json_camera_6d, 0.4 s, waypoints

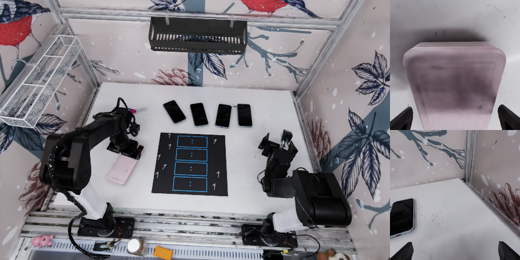R 356 41 880, 39 -65 65, 92 35 -19, 93. L -294 108 919, -3 56 83, 95 28 -16, 93. Camera 872, 2 -55 -83
{"right": {"position": [0.356, 0.041, 0.880], "rotation": [0.104, -0.674, -0.731, 0.917, 0.350, -0.192], "gripper": 0.093}, "left": {"position": [-0.294, 0.108, 0.919], "rotation": [0.321, -0.779, 0.539, 0.947, 0.280, -0.160], "gripper": 0.093}}

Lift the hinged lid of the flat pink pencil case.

{"right": {"position": [0.356, 0.041, 0.880], "rotation": [0.104, -0.674, -0.731, 0.917, 0.350, -0.192], "gripper": 0.093}, "left": {"position": [-0.294, 0.109, 0.925], "rotation": [0.324, -0.784, 0.530, 0.946, 0.284, -0.159], "gripper": 0.093}}
